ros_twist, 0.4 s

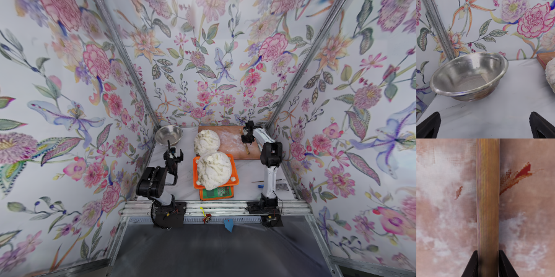R 510 -274 52, 25 1 -97, 5 -100 0, 21. L 368 323 131, 98 16 -9, 14 -97 -20, 93. Camera -127 59 893, 63 0 -78, 0 -100 0

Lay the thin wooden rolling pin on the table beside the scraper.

right_twist: {linear: {x: -0.198, y: -0.037, z: 0.034}, angular: {x: -0.02, y: -0.03, z: -1.02}}
right_gripper: {position: 0.000}
left_twist: {linear: {x: 0.000, y: 0.000, z: 0.000}, angular: {x: 0.00, y: 0.00, z: 0.00}}
left_gripper: {position: 0.093}
